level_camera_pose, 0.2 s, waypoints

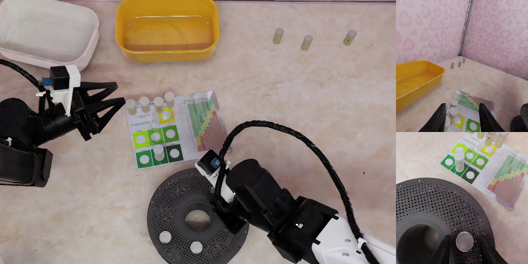R 55 789 205, -47 77 43, 67 0 74, 37. L -147 727 379, 89 -3 46, 44 -23 -87, 42. Camera 877, 2 92 38, 100 -2 0
R514697301453577543567500574037 L463682345589497546544477413042

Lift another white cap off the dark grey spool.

R514699301454578541567500575033 L463682345589496546544477413042
